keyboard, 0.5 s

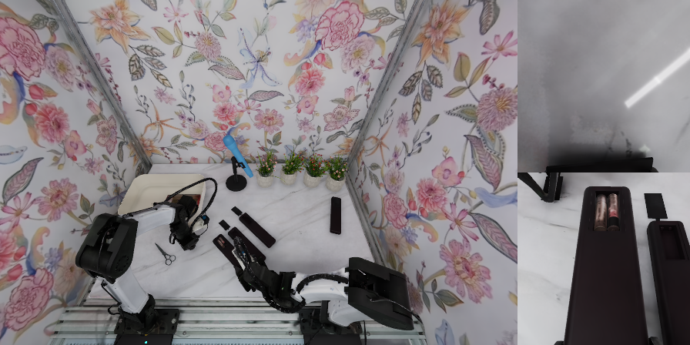R -65 789 277, -59 55 59, 71 0 70, 47. L -301 855 385, 0 100 -3, 71 -2 -70, 53. Camera 870, 0 73 68, 100 0 0

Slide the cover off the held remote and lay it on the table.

R> d1 f1 x46 L> x5
